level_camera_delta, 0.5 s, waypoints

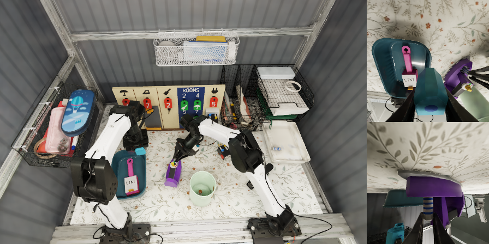R -51 831 417, -62 63 -47, 59 -3 -81, 15. L -210 735 420, 1 100 -1, 97 -1 24, 42. Camera 900, -1 79 61, 100 2 0

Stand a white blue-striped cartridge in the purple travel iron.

R500508501501500500485 L500500500500499500458
